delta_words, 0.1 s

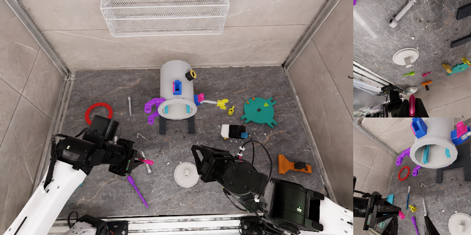R 63 521 168, -55 43 71, 74 65 19, 31. L -117 649 175, 54 84 10, 24 -26 94, 6. Camera 838, 0 89 45, 100 0 0

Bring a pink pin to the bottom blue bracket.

R left 22 up 5 near 12 tipaway 1 tipleft 9 close 1 L right 26 up 35 away 9 tipaway 1 ccw 3 tipright 7 close 6
